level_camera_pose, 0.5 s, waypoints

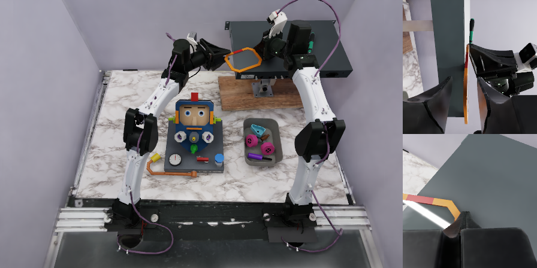R 220 621 742, -55 26 79, 82 0 57, 0. L 94 637 719, 84 0 55, 3 -100 -4, 35. Camera 956, 0 87 49, 100 -1 0
R555655436445526579582500557000 L524659430584500555503400496035

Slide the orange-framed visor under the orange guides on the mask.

R555657435444528578582502558000 L525659429583500555502400496036
